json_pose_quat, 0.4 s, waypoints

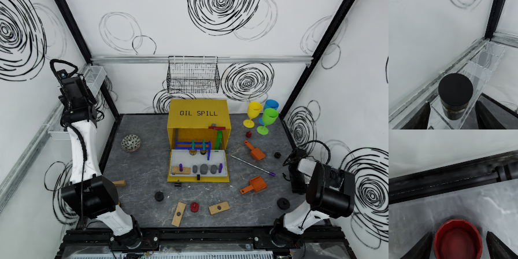R 224 -492 27, -7 -49 -87, -98 19 -2, 69. L 449 534 431, 73 62 -29, 65 -76 -1, 56. Camera -119 63 901, 64 -2 -77, -1 -100 1
{"right": {"position": [0.224, -0.492, 0.027], "rotation": [0.189, 0.612, -0.749, 0.171], "gripper": 0.069}, "left": {"position": [0.449, 0.534, 0.431], "rotation": [0.210, -0.755, -0.274, -0.557], "gripper": 0.056}}

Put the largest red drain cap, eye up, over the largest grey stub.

{"right": {"position": [0.225, -0.491, 0.024], "rotation": [0.180, 0.621, -0.745, 0.164], "gripper": 0.070}, "left": {"rotation": [0.208, -0.756, -0.271, -0.558]}}
